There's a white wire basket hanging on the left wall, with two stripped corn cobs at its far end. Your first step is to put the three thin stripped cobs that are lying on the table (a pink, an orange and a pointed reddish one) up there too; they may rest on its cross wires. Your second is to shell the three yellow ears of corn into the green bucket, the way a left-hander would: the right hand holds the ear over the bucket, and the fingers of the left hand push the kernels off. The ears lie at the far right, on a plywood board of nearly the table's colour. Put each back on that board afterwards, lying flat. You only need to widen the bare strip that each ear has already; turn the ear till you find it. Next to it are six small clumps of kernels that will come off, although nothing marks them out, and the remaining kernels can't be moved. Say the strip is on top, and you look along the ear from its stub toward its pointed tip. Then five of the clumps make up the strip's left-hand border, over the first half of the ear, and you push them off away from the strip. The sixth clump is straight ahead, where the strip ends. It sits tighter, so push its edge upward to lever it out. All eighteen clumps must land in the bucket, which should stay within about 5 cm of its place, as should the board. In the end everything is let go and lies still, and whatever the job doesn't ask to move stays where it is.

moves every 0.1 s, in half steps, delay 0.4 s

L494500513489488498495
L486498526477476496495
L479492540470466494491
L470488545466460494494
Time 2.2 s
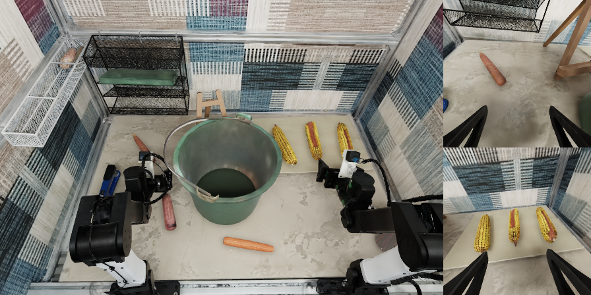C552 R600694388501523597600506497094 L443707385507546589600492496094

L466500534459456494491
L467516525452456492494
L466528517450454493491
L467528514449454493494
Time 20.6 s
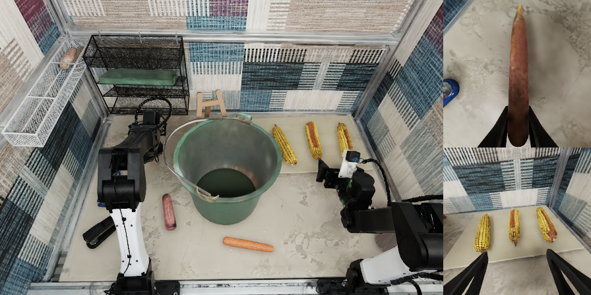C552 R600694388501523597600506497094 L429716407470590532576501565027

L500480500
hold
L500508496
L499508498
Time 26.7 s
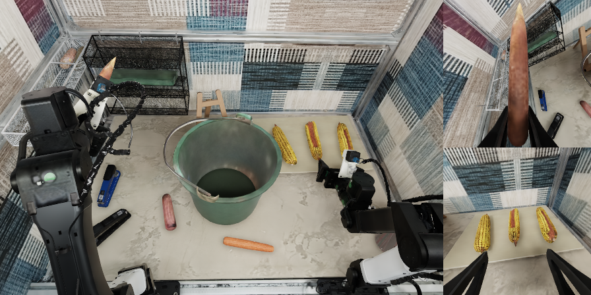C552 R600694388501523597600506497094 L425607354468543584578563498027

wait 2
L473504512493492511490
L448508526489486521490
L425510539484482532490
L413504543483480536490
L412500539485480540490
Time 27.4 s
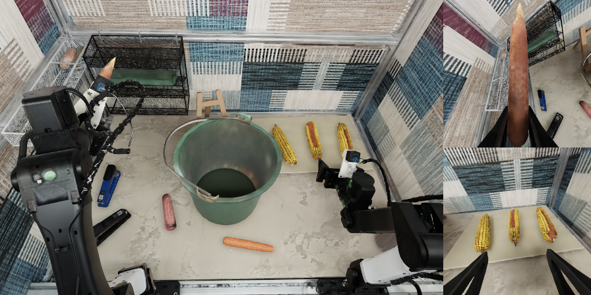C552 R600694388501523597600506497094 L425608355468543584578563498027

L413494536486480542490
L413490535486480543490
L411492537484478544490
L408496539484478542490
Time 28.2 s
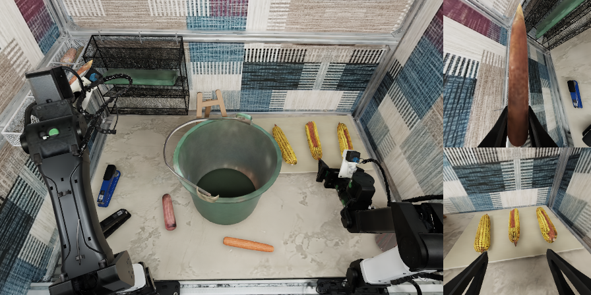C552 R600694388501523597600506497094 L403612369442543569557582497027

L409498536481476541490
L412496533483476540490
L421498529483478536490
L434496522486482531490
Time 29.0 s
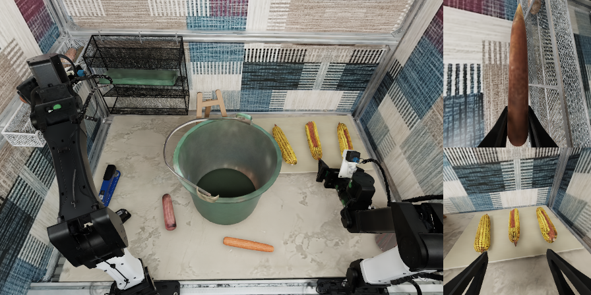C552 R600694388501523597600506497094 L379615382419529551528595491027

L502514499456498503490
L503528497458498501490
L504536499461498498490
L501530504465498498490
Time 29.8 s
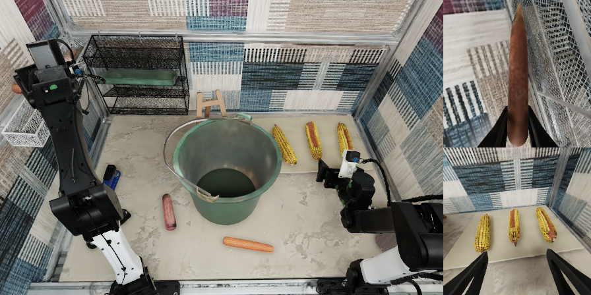C552 R600694388501523597600506497094 L372614388413531539518593467027

L501514497487498500490
L501514497489498500518
L501514497489498500518
L501512497490498502516
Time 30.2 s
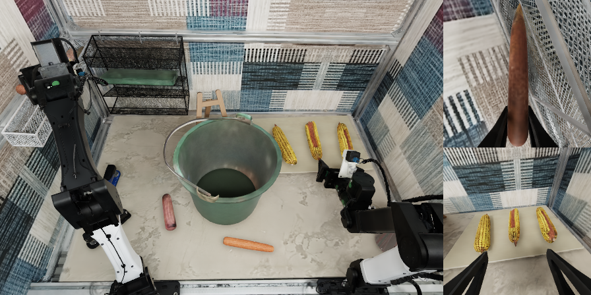C552 R600694388501523597600506497094 L372617390414535536519590460027

L501510497492498501500
L502508499494500500500
L500506500
L500504500
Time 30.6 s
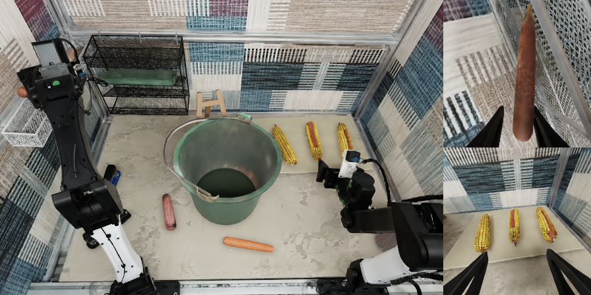C552 R600694388501523597600506497094 L372618390413535535519589458043

hold
hold
hold
L503498497
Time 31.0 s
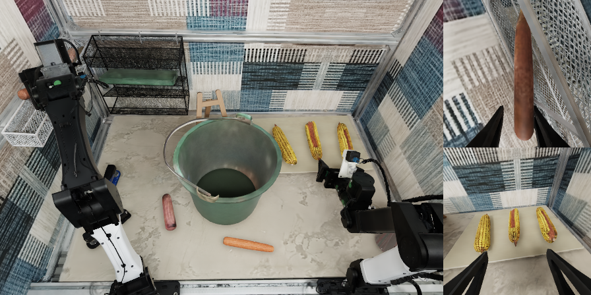C552 R600694388501523597600506497094 L372619390413536534519587455044

L509496495
L522490490
L533486486
L545480479
L555476471
L570470459511498496500
L582464450519496493500
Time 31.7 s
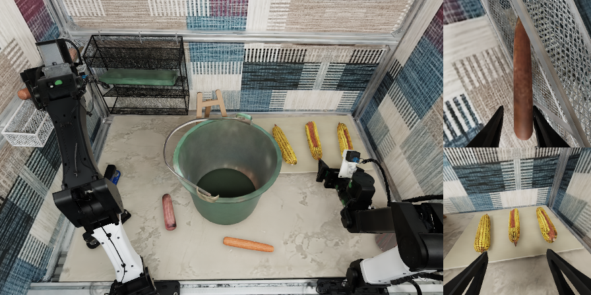C552 R600694388501523597600506497094 L373619390413536534518587454044

L594484437532494482500
L600506429539492473500
L596544424540490464500
L589564429540488459500
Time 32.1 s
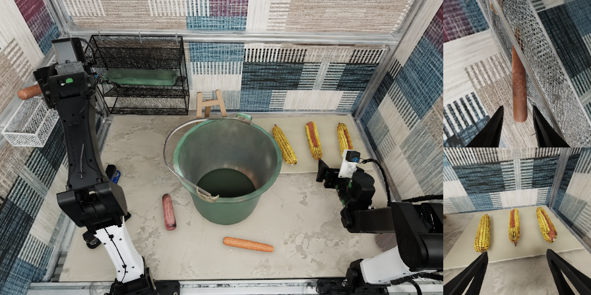C552 R600694388501523597600506497094 L381619390414537535518586453044

L581582431541486455506
L578592435540484451506
L581600436541484449509
L585604436542484446506
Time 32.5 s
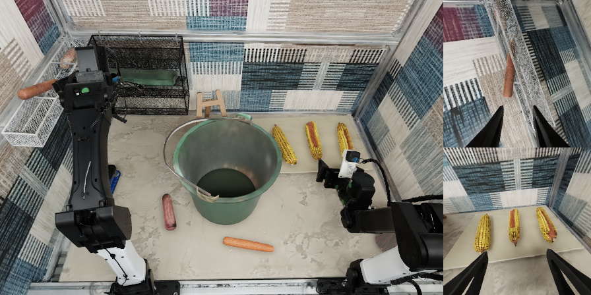C552 R600694388501523597600506497094 L399620381419542541529590466044

L588612433541484444509
L588614433540482442506
L586616432539480439509
L585616435539480439506
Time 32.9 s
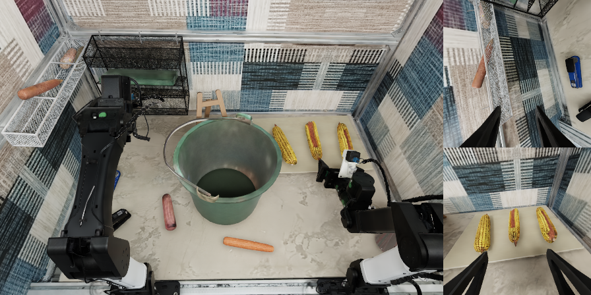C552 R600694388501523597600506497094 L413635371427552544549585481053

L585618435537478437500
L585618436536478436500
L584618439535478434500
L584620439533476432500
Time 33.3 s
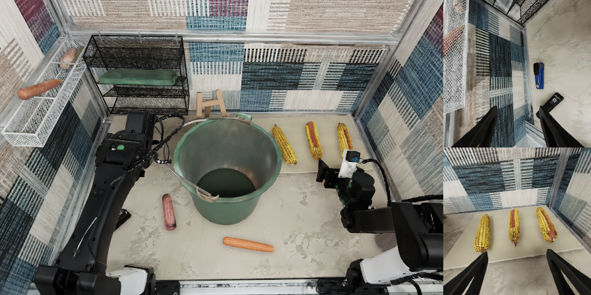C552 R600694388501523597600506497094 L427654360439562549569572495065

L583620442528476432500
L582618444524476433500
L572610452519474437500
L566600459515474443500
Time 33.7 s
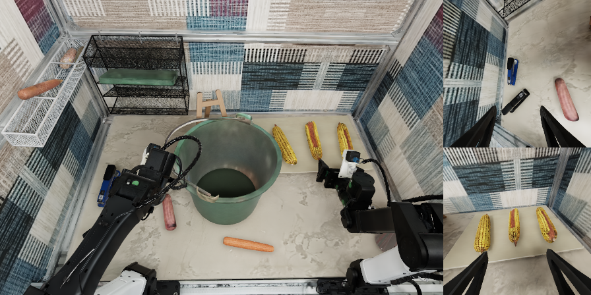C552 R600694388501523597600506497094 L441673349454570555586551508066

L553580470512476451500
L544566475510478458500
L530546483507482467500
L520534486504486475500
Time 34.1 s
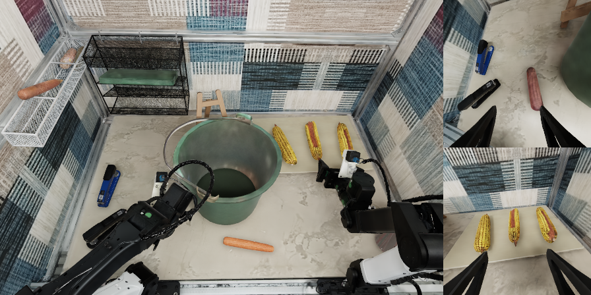C552 R600694388501523597600506497094 L454692340471575559596525515066

L507522491503488484500
L499516492501492491500
L495516491499494496500
L494516489
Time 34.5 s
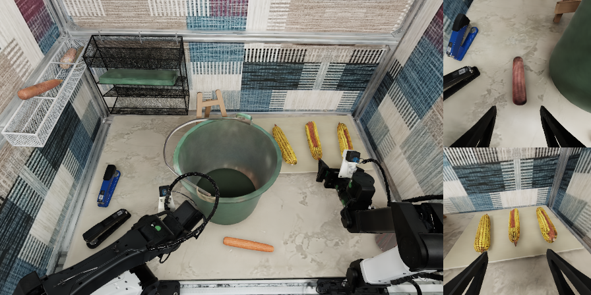C552 R600694388501523597600506497094 L461701336480577561597507523066

L494516489
L492516490
L493512492
L493506494
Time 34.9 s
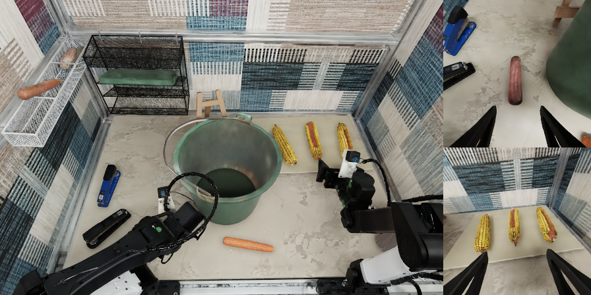C552 R600694388501523597600506497094 L462701336482577561596501527066

L497502497
hold
hold
hold
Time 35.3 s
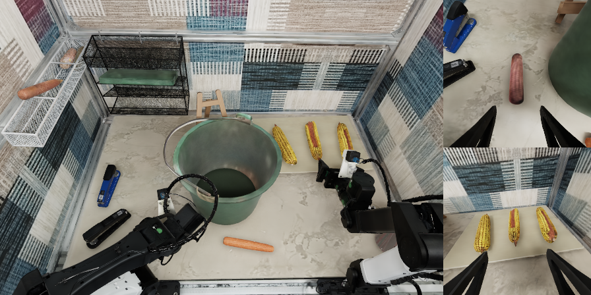C552 R600694388501523597600506497094 L462703335481577560596502528066

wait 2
L494524507
L488544515
L489556521500504500500
L498546530503506497500
L510528533507508495500
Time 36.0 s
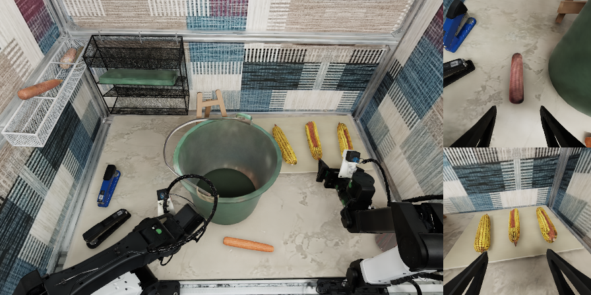C552 R600694388501523597600506497094 L462703335482578560596501528066

L515518535509506495500
L514514533509506495500
L510512528507504495500
L509506524507502495500
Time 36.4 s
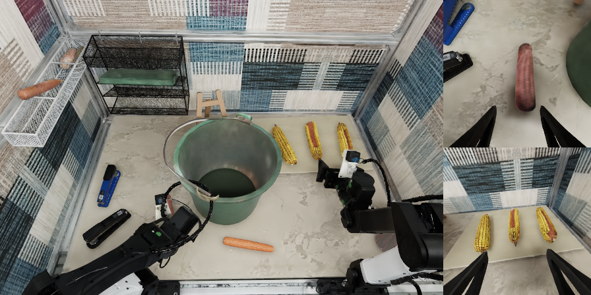C552 R600694388501523597600506497094 L458713335479579557596505528066

L508504523507502495500
L508506521507502495500
L505510519505502496500
L505510519
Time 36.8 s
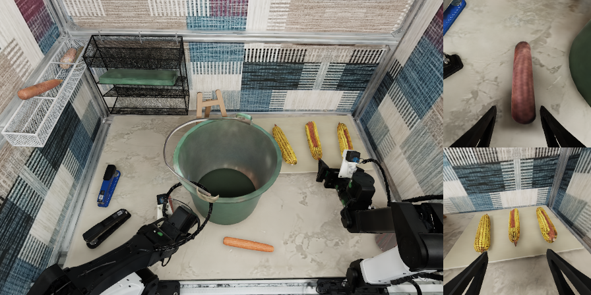C552 R600694388501523597600506497094 L458717338481579558596504527066

L506508521506502498500
L505502519506502498486
L506496517506500498486
L506494515506500498493
